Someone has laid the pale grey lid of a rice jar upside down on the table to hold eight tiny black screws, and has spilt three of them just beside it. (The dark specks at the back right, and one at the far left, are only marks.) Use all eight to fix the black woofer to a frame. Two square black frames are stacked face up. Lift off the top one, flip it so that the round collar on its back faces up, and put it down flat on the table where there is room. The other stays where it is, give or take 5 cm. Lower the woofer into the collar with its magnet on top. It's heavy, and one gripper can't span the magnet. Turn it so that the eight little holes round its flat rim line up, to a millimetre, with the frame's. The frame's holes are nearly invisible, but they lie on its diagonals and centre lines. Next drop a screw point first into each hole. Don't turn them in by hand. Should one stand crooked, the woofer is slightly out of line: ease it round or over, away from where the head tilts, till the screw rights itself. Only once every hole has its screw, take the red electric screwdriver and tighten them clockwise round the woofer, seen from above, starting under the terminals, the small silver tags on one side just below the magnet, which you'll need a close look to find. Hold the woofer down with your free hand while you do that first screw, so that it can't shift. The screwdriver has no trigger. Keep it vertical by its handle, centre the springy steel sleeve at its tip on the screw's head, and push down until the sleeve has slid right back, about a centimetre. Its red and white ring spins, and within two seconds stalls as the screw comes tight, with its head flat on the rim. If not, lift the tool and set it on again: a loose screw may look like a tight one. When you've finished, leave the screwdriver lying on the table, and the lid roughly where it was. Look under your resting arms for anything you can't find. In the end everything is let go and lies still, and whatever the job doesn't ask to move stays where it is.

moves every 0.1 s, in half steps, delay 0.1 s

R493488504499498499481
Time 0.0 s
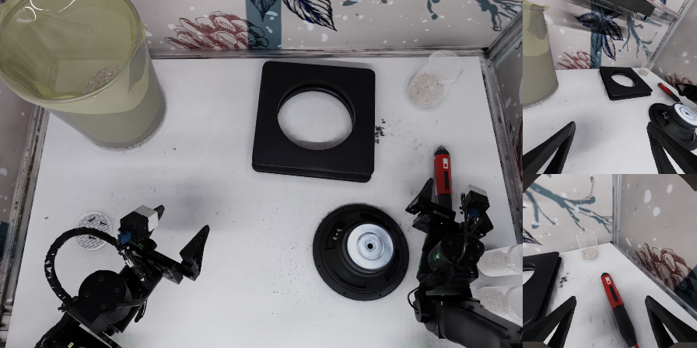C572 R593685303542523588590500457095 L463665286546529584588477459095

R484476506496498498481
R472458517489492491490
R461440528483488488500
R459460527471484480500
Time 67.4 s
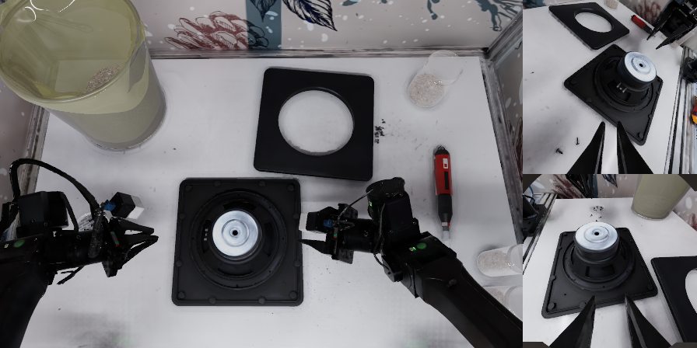C572 R517687284420557517517493598041 L443685280570566527558468425017

R543516488489480491500 L443516479451462529500
R543514488489480494500 L440516479452462531500
R541508489489480497500 L440516479452462531500
R540504490489480500500 L439518478452462531500
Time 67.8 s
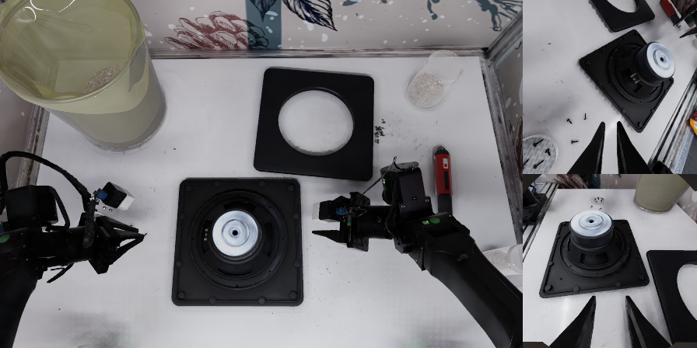C572 R524689288422561512511495599041 L436685281557579525573467440017

R537504487487480504500 L437520476452460531500
R537504487487480507500 L436522475451460532500
R537504485487482509500 L436522475452460533500
R536500486488482511500 L434520476456460535500
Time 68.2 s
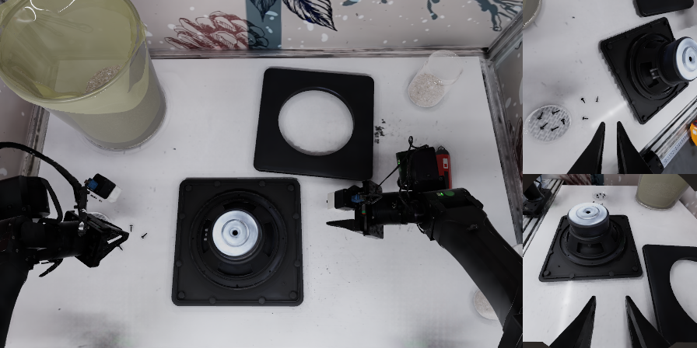C572 R530689292421561507506496600041 L428686281543588521584469456017

R536496486490484512500 L433518475458458537500
R534496487489484515500 L433516475459458538500
R533494486489486518500 L434516476462460538500
R529494484489488518500 L439514475463462537500
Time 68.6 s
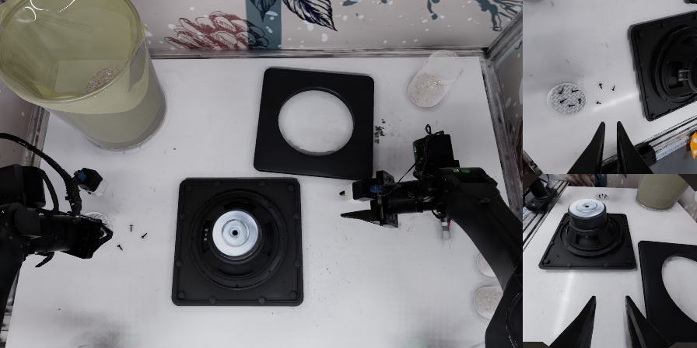C572 R537690296419558503501496600041 L420686281526596514594478475017

R518492478488490517500 L449514474469470531500
R511492479489492515500 L461512476473474527500
R506492480488494514500 L474510478478480523500
R506494483488494514500 L480508481479482519500
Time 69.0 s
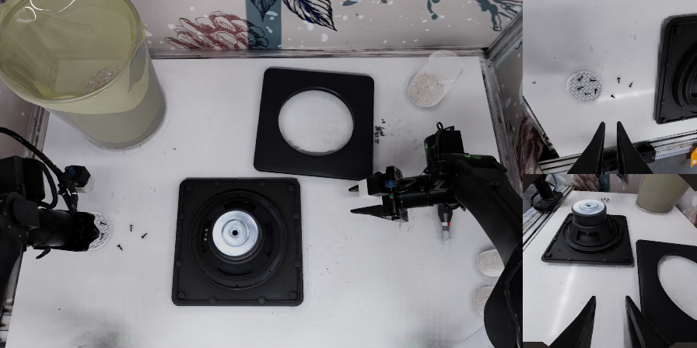C572 R542690298416554501497495600041 L413687281511599507599490490017

R508496485487496512500 L481508482481484518500
R508496485487496512500 L479508484482484516500
R508496485487498512500 L481508482484484518500
R506494483487498512500 L484508482482486516500
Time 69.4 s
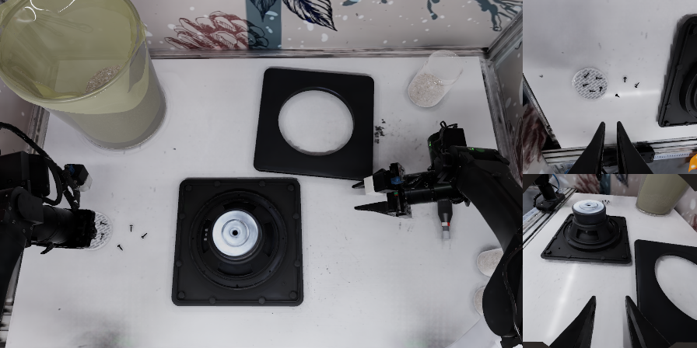C572 R544691300415553500496494600041 L412687282506600505600495495017

R501492480485498511500 L487506482485488514500
R498492477486498508500 L487506482485490511500
R494490476486498508500 L489506480487492509500
R494492476486500508500 L489506480488494508500
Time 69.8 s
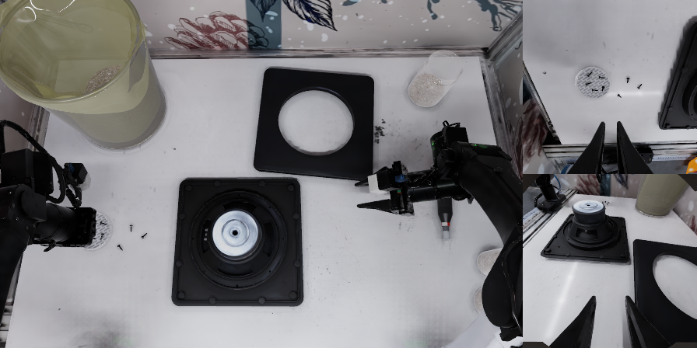C572 R545691301414551499495494600041 L411688282503600504600497498017

R494492476486500508500 L491506481488496508500
R494492476486500508500 L492506483488496505500
R495494477487500507500 L495504488493498504500
R496498481488500505500 L497500494
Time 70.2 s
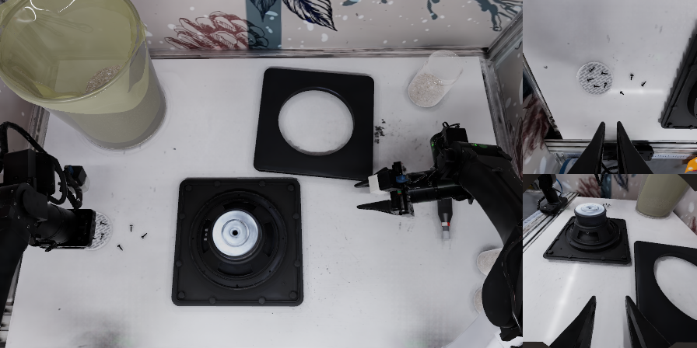C572 R544690299413550498495496600041 L410688280500600499600500501017

R498500486490500504500
R499502490493500501500
R502504493
R502502496
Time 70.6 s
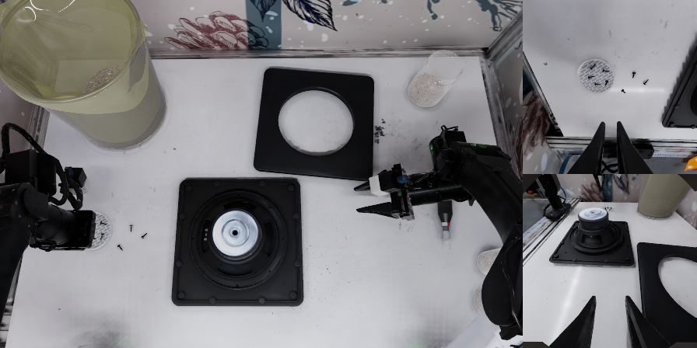C572 R544690298412548496495499600041 L410688279499600498600501501017

hold
hold
hold
hold
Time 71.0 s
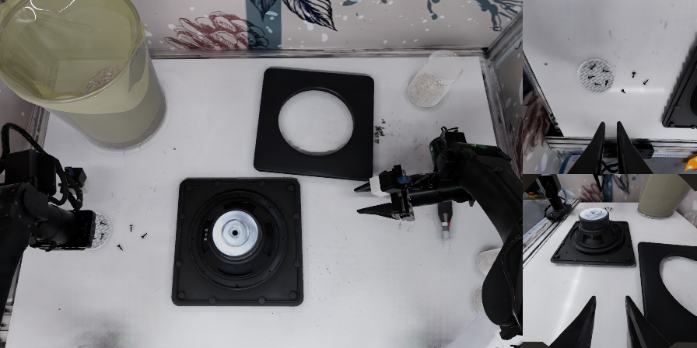C572 R544690297412548496495500600041 L410688279499600498600501501017

hold
L521516514490500498500
L543534526480500496500
L550544530473500498500
L544556524470494497500
L533552518472490499500
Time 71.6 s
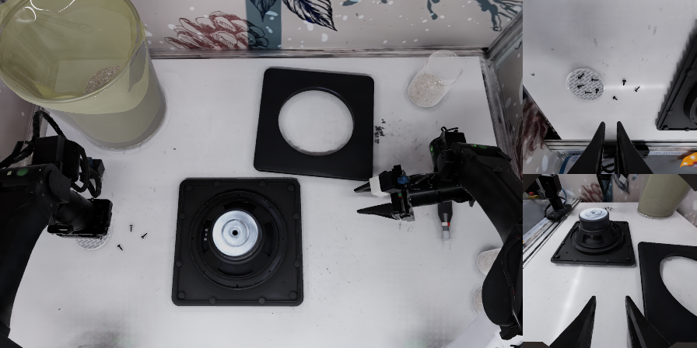C572 R544690297412548496495500600041 L416693285500600490600500497017

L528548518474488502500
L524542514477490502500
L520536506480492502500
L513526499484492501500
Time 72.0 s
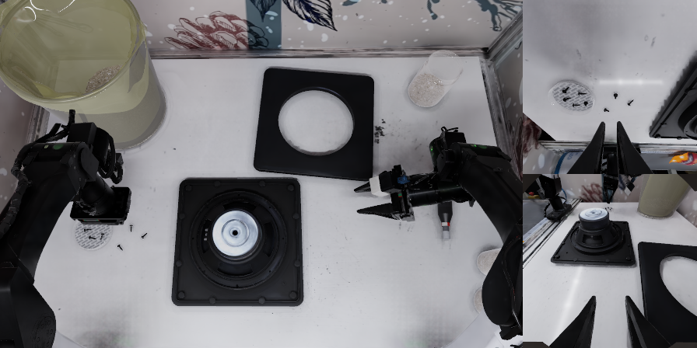C572 R544690297412548496495500600041 L421700290499598480600501500017

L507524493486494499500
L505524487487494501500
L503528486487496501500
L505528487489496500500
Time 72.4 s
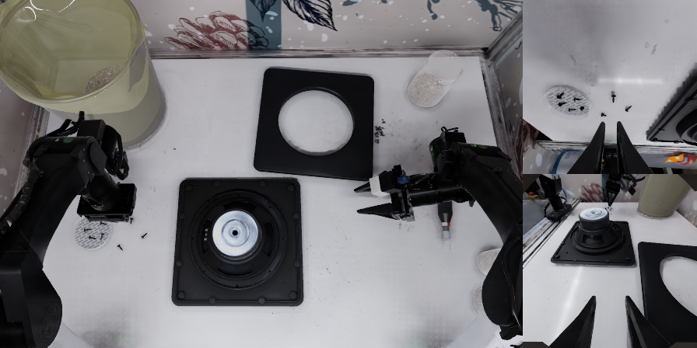C572 R544690297412548496495500600041 L422702291499597477600502502017

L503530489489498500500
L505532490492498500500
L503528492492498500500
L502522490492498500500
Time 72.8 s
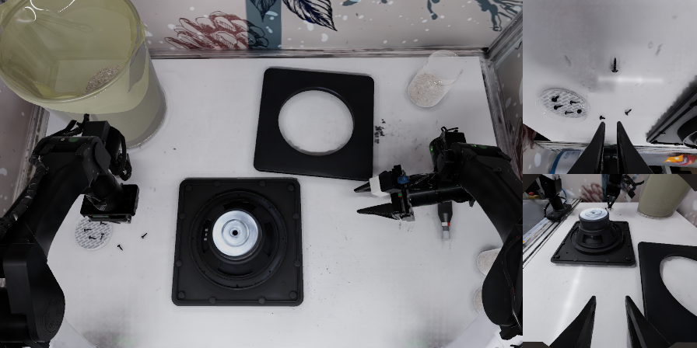C572 R544690297412548496495500600041 L422704291499597476600502503017

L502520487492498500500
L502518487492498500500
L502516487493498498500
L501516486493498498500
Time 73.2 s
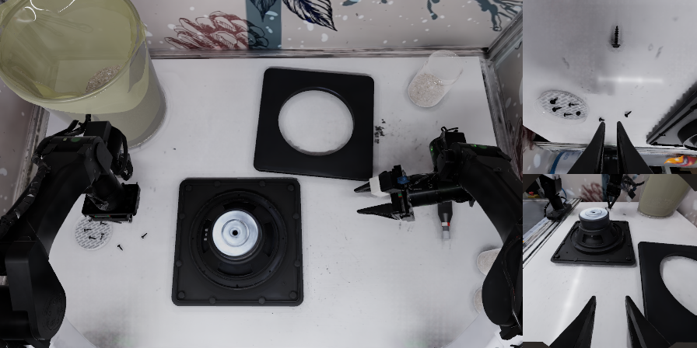C572 R544690297412548496495500600041 L422705291499597475600502503017

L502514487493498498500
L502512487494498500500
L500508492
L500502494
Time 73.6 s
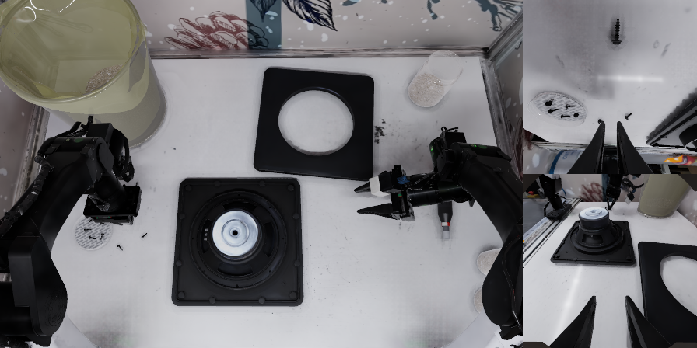C572 R544690297412548496495500600041 L422707290499596473600502503017

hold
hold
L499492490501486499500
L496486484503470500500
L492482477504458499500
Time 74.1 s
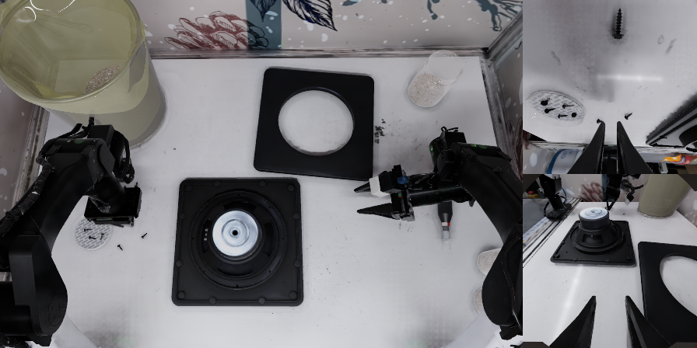C572 R544690297412548496495500600041 L423708288500596470600502508017

L487470480508450500500
L484466482513446502500
L485468484513446502500
L487474482510446502500
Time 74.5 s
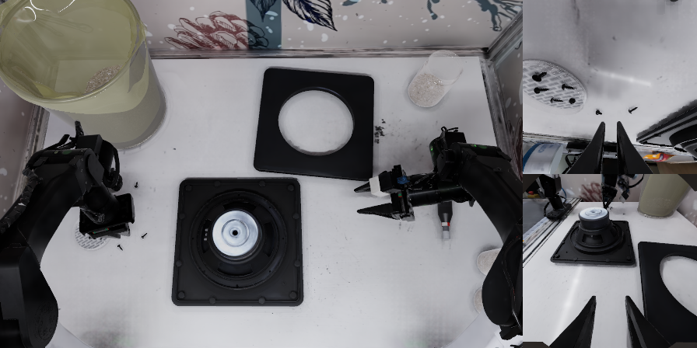C572 R544690297412548496495500600041 L421706283507596472595503532017

L485478481507446502500
L485482484506446500500
L485486487506448500500
L487488495506462500500
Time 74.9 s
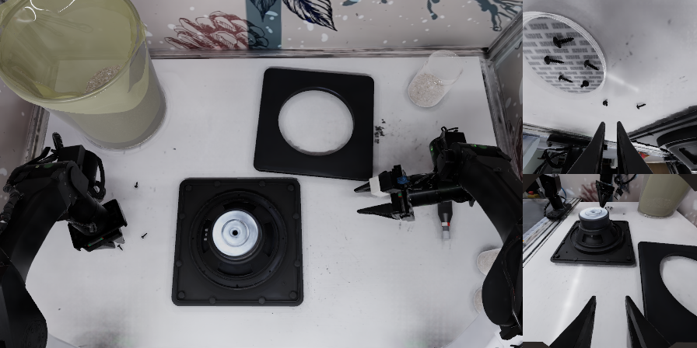C572 R544690297412548496495500600041 L419705279513596474585503553017

L492492500506474500500
L496496504507486502500
L496500501507490502500
L493502501507492502500
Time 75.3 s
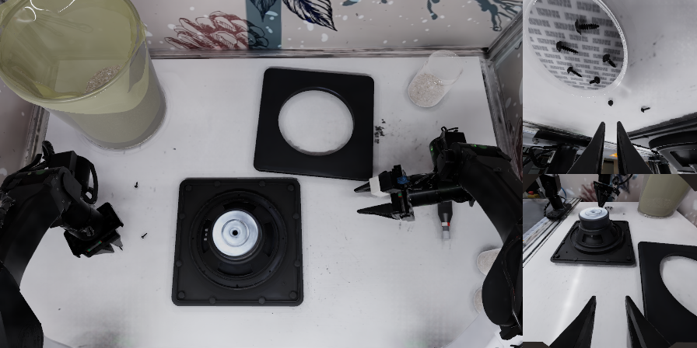C572 R544690297412548496495500600041 L419706277516595475577504564017

L491502502508494500500
L491496505510494502500
L493492507510496502500
L495488510508498503500
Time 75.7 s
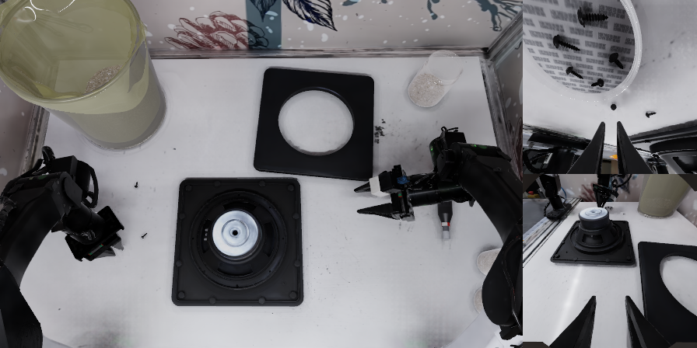C572 R544690297412548496495500600041 L418708276517595475576504565017

L495486510507498502500
L494484508507498502500
L494484508507498502500
L494486508507500502500
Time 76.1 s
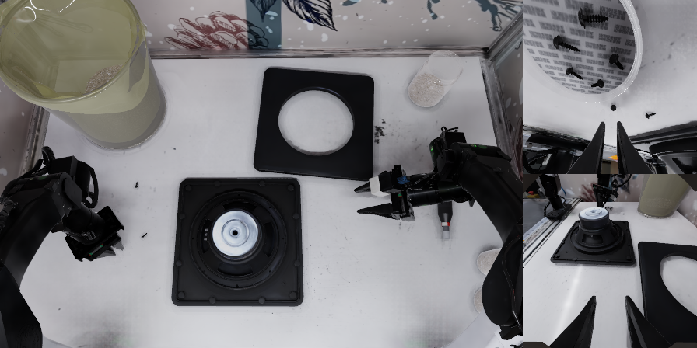C572 R544690297412548496495500600041 L418708276517596476575503566017

L495490507
L498496504
hold
L497498503
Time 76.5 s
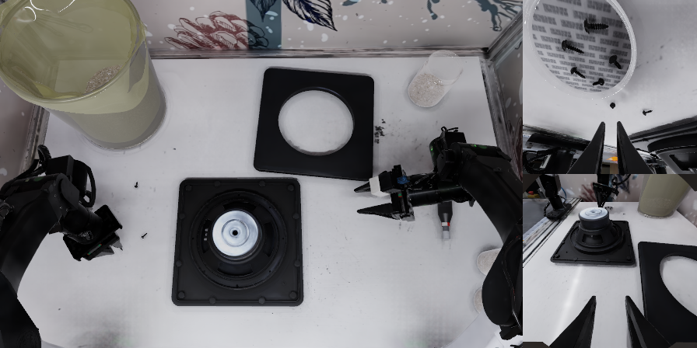C572 R544690297412548496495500600041 L418707277516596479575502566017

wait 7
L500504503
L497508506500498500500
L497512508
L495518510
L495522510499496499500
L495526510
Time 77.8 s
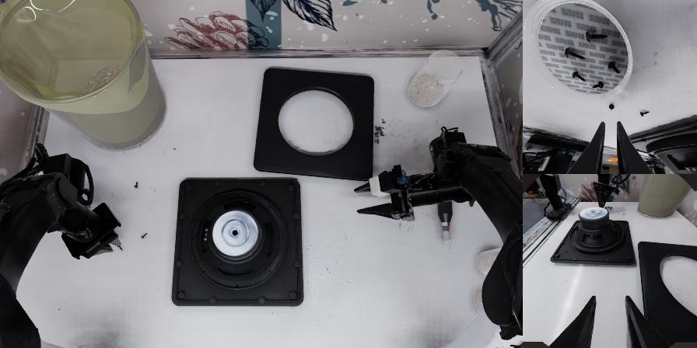C572 R544690297412548496495500600041 L417707278516597480574501567017

L497528506
L498528504
L500528503
L501530501
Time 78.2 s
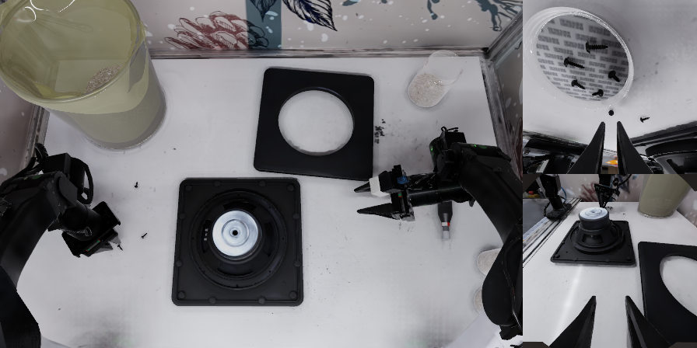C572 R544690297412548496495500600041 L416709279516597481574501567017

L501530499
L503532494
L503532492
L503534489494498500500
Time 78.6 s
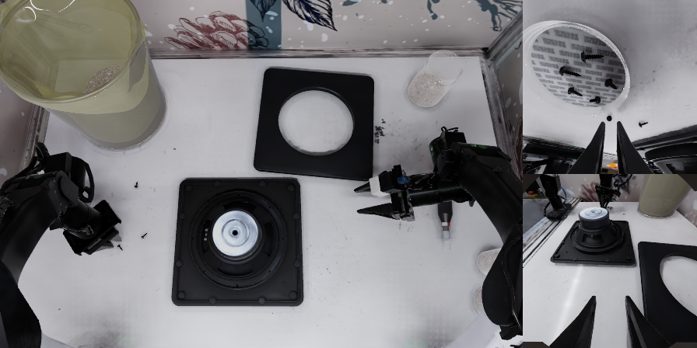C572 R544690297412548496495500600041 L416710281516597482574500567017

L503536486493498498500
L503536486493498498500
L505532487493498498500
L505528487493498498500
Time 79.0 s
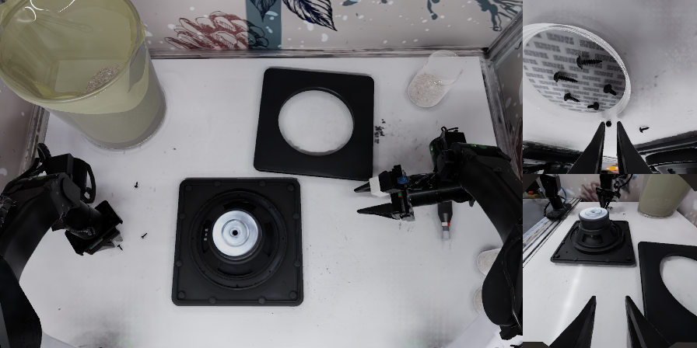C572 R544690297413548496495500600041 L416712281516597482574500567017

L503524486492498500500
L505524485490498498500
L505524485490498498500
L505522485490498498500
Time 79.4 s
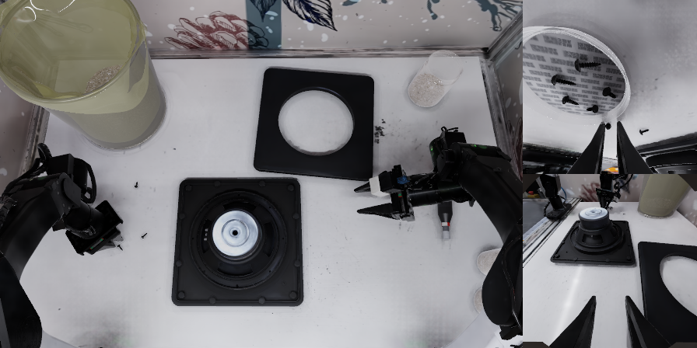C572 R544690297413548496495500600041 L416713281516597482574501567017

L503518486493498498500
L503512489
L500500500500500500500
hold
L500498500
L500496500
L500494500
L500492500
L500490500
L500490500
L500488494497500500500
L502486490496500498500
L502484490
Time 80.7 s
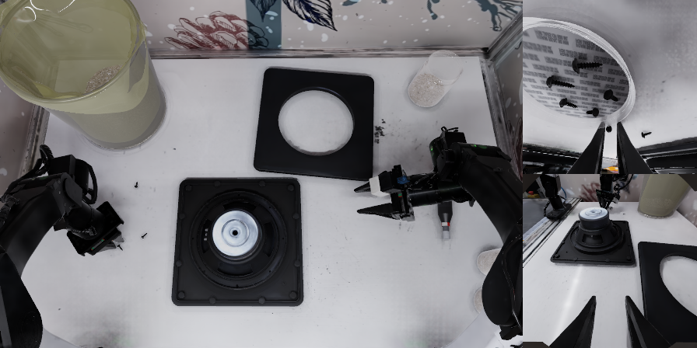C572 R544690297413548496495500600041 L416713280517597480573501568017

L502490493
L501494499
L500494500
L500494500
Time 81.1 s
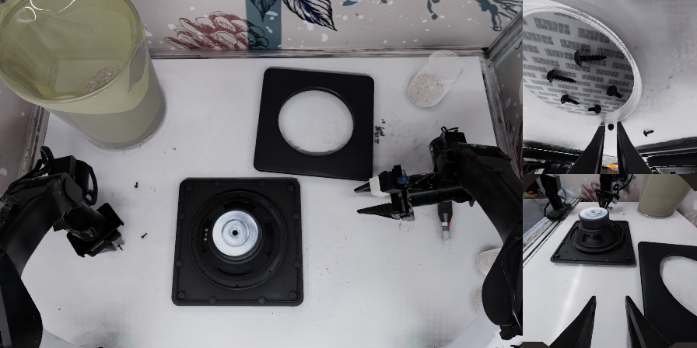C572 R544690297413548496495500600041 L416713279517596479573502568017

L500494500
L500494500
L500494500
L500494500
L500494500
L500494500
L500494503
L500494503
L500496506
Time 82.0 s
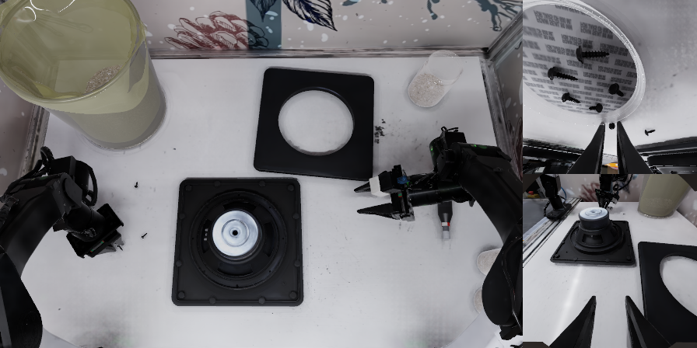C572 R544690297413548496495500600041 L416713279517596478573503568017

L500496506
L500496506
L500498503
hold
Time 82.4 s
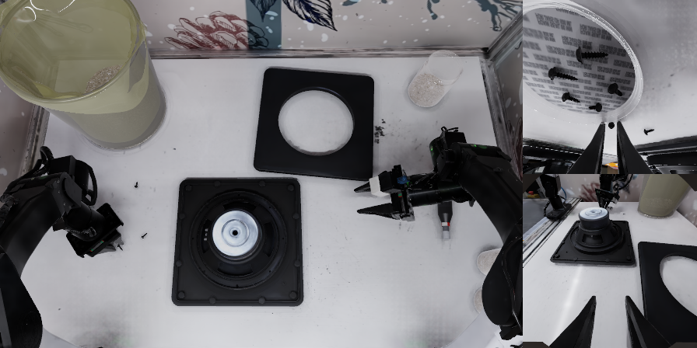C572 R544690297413548496495500600041 L416713279517596479573502568017

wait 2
L500502503
L500504503
L500506500
L500506500
L500506500
L500506500
L499504501
L500504500
L500504500
L501504499
L500504497
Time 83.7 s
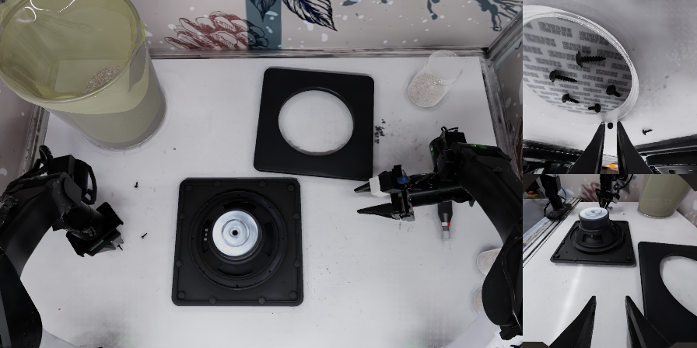C572 R544690297413548496495500600041 L416713280517596480573501568017

L502504496
L502504496
L502504496
L500502497
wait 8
L500504497
L500506497
L500506497
L500504500
hold
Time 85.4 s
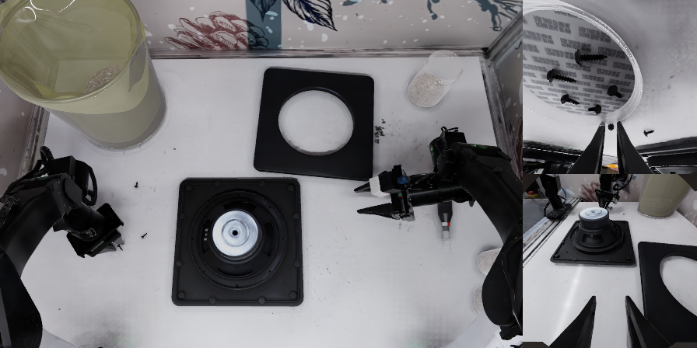C572 R544690297413548496495500600041 L416713279517596479573502568017

hold
hold
L500500503500500500483
L500502503500500500483
L499500501500500500494
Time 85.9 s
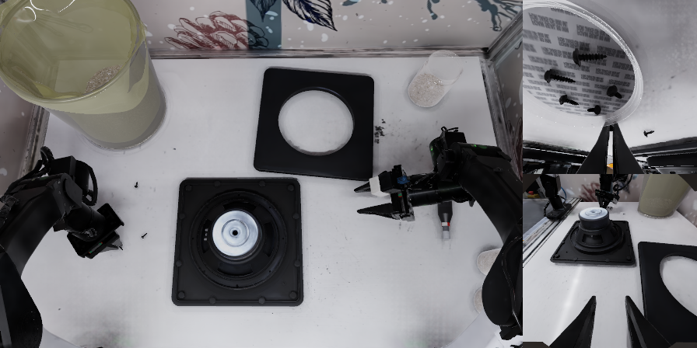C572 R544690297413548496495500600041 L416713279517596479573502568007

L499500501499500501494
L499500501499500501494
hold
hold
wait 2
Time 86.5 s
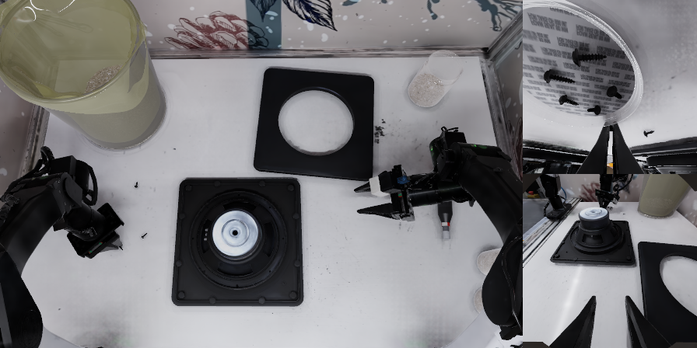C572 R544690297413548496495500600041 L416713279518596478573502568007

L499472493
L499442484
L515424481502506509494
L530412483508514517494
L550418478512520527494
L565428473513522532494
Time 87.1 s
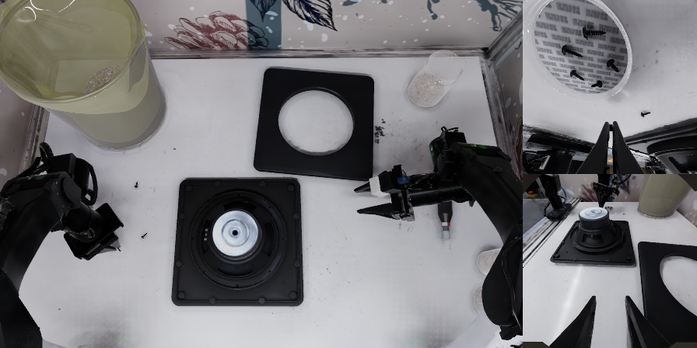C572 R544690297413548496495500600041 L419705278513597479576504565007

L549446474509514527494
L544454468510512529494
L544456468513512529494
L539458472514512527494
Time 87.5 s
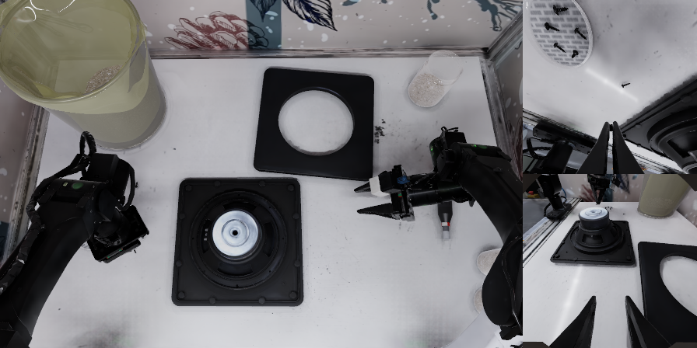C572 R544690297413548496495500600041 L432697275496599485584511552007

L545452475520512525494
L545452478525512524494
L539454483525510521494
L546448488528510518494
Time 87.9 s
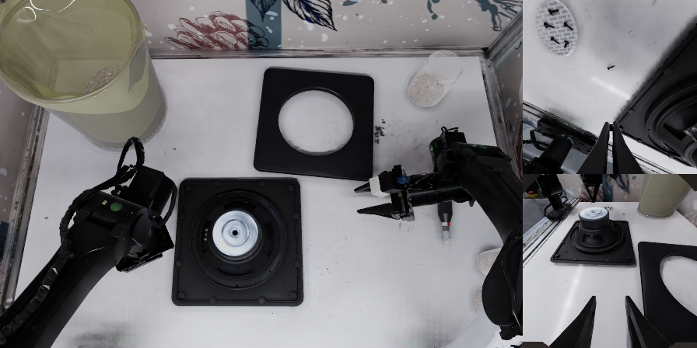C572 R544690297413548496495500600041 L443692272485599496589516542007

L548444493532508517494
L548442499532506514494
L555438501536506510494
L555436504538504509494
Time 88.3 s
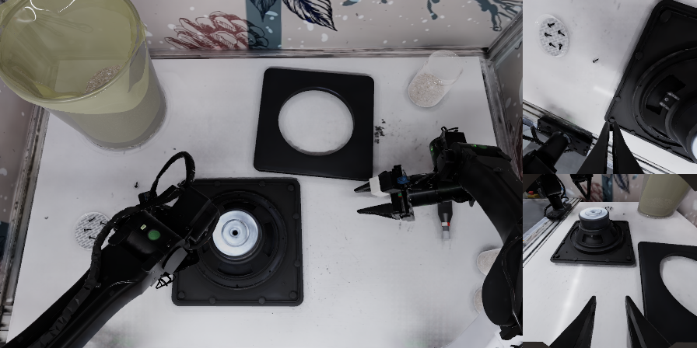C572 R544690297413548496495500600041 L453687270478597509592517535007

L559436505539504507494
L565440505541502506494
L565446508538498506494
L566454510538496506494
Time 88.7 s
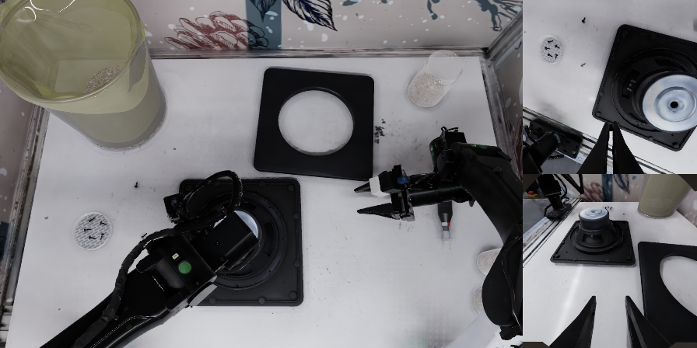C572 R544690297413548496495500600041 L464680270478594524594513532007

L543464512530494505494
L545470513531492504494
L553472516532490506494
L569474518535490506494
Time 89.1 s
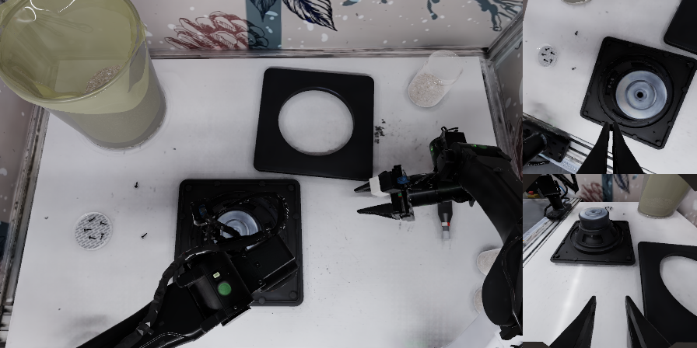C572 R544690297413548496495500600041 L475676270476590536594511533007

L556476514530492503494
L550480516531490501494
L554478521535488500494
L570482525538488500494
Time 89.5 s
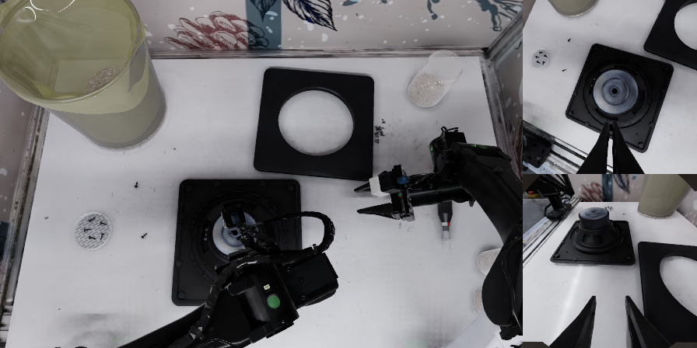C572 R544690297413548496495500600041 L488676272474584547592508537007

L553484516533490500494
L542500516531490504494
L537514520534488507494
L549528523538486511494
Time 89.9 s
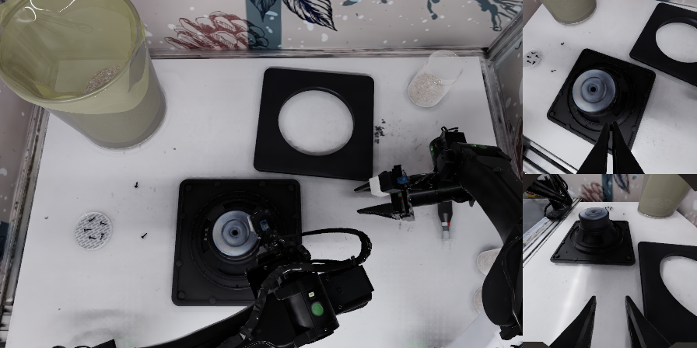C572 R544690297413548496495500600041 L499679274471577556591504542007

L549544520536488513494
L540546517538490511494
L529536517536490510494
L525524515535492508494
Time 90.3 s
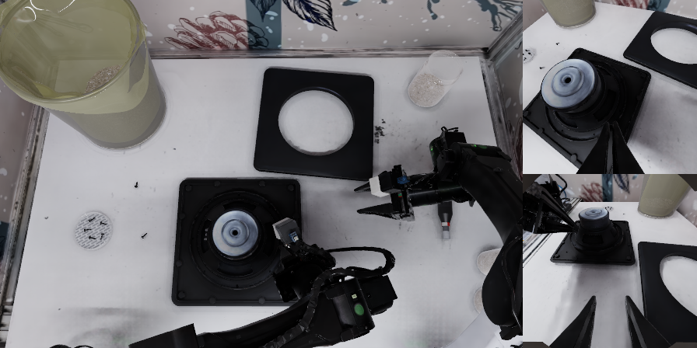C572 R544690297413548496495500600041 L507692276462567564588505547007

L515502513527496505494
L504498510521498505494
L498496507517500504494
L498504507515500505494
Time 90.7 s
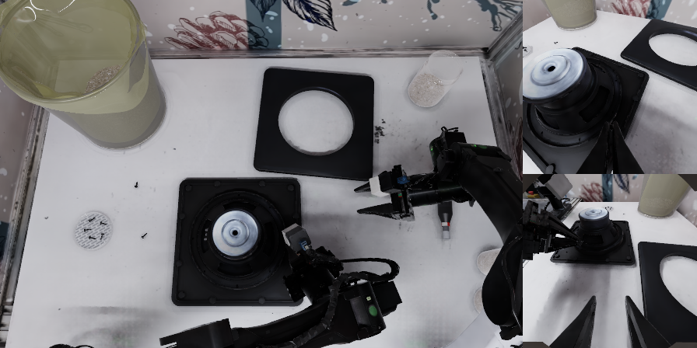C572 R544690297413548496495500600041 L509696277460561568587502549007

L500510506514500506494
L501510504513502505494
L504506504511502503494
L504502504511502503494
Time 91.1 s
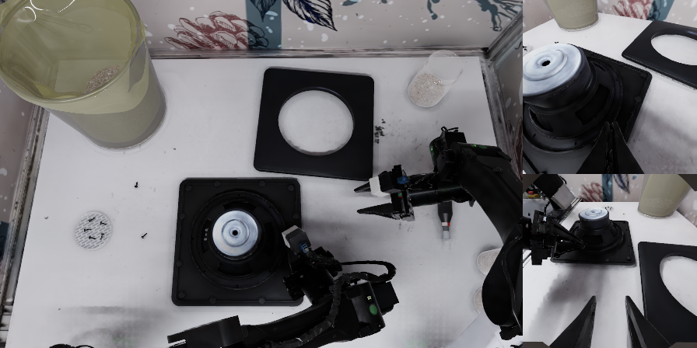C572 R544690297413548496495500600041 L509699278458559569586502550007

L504504504511502503494
L504504504511502503494
L506496503510504502494
L506488503508504500494
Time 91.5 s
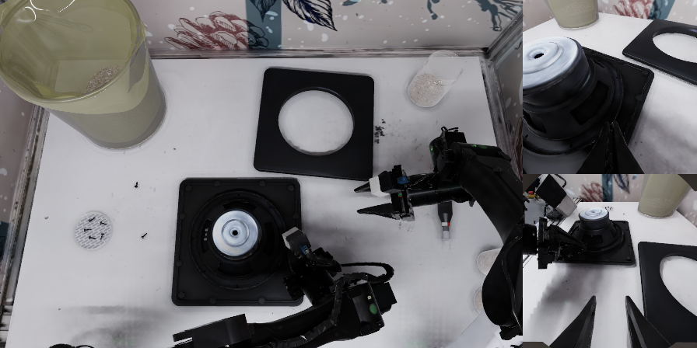C572 R544690297413548496495500600041 L509702278457557570586503551007

L506486503508504500494
L503484503507504502494
L503484503508504503494
L501484501508504503494
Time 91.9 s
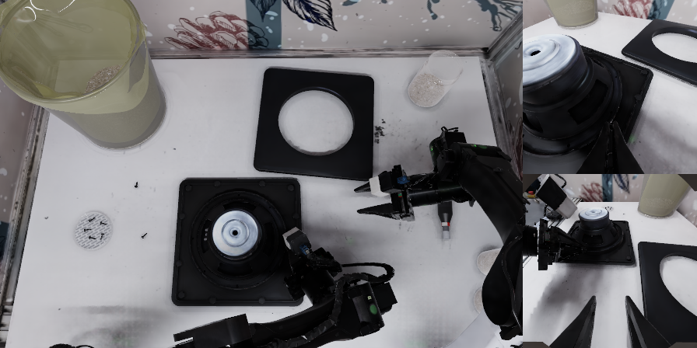C572 R544690297413548496495500600041 L510702278458557571586502551007

L501486501507502502494
L499490501
L496492501
L496494501
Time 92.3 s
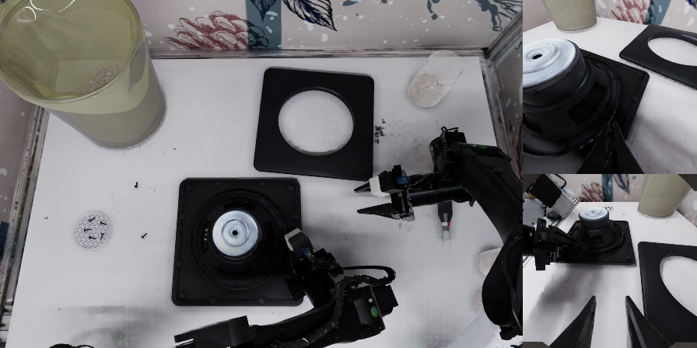C572 R544690297413548496495500600041 L510701278458555573587500549007

L497496500
L497496500
hold
hold
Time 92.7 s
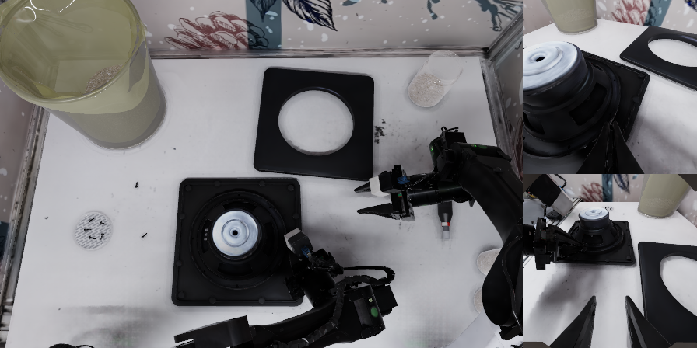C572 R544690297413548496495500600041 L510701278458554573587501550007

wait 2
L501500507
L499502514
L498502518
L496504520
L495502518
L492504518
